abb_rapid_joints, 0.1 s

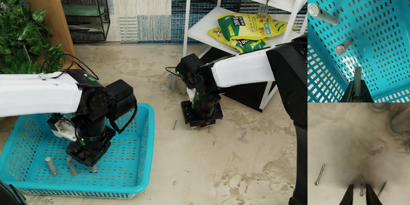R joints 33 111 70 -36 6 22, 337 -105 17, 23 4 -97, 18 -98 0, 22. L joints -46 83 53 -62 -11 -107, 175 167 78, 9 15 -98, 87 -49 0, 13. Camera -244 0 713, 69 2 -72, 2 -100 -2
T_ROB_R: MoveAbsJ [32.7,110.5,69.6,-35.6,6.0,22.4], vmax, fine, tool0;
T_ROB_R: g_MoveTo 22.0;
T_ROB_L: MoveAbsJ [-46.4,82.8,53.2,-62.5,-10.8,-107.3], vmax, fine, tool0;
T_ROB_L: g_MoveTo 13.2;

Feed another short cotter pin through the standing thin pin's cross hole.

T_ROB_R: MoveAbsJ [32.1,110.9,68.6,-33.5,5.9,21.7], vmax, fine, tool0;
T_ROB_L: MoveAbsJ [-46.4,82.8,53.2,-62.5,-10.9,-107.3], vmax, fine, tool0;
T_ROB_L: g_MoveTo 0.0;
